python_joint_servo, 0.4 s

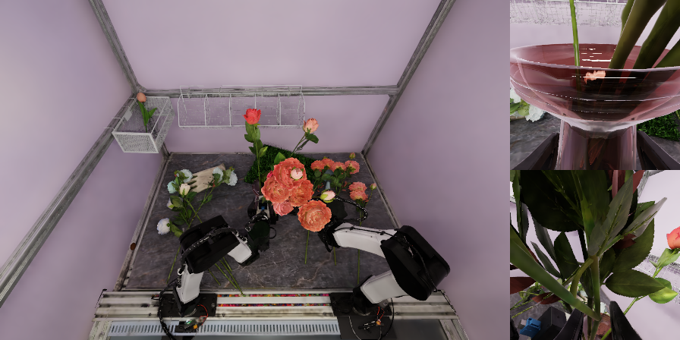R joints 33 86 34 72 -35 -11, 288 -7 288, 34 90 28, 82 -43 38, 27. L joints -56 112 37 77 -51 0, 344 28 138, 100 -8 1, -8 -100 2, 74. Camera -121 60 878, 65 0 -76, 0 -100 -1
right.servo_j([0.579, 1.505, 0.596, 1.263, -0.608, -0.190])
right.gripper.move(0.027)
left.servo_j([-0.984, 1.948, 0.648, 1.337, -0.896, 0.005])
left.gripper.move(0.074)

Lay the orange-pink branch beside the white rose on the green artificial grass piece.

right.servo_j([0.588, 1.530, 0.623, 1.235, -0.597, -0.197])
right.gripper.move(0.000)
left.gripper.move(0.033)
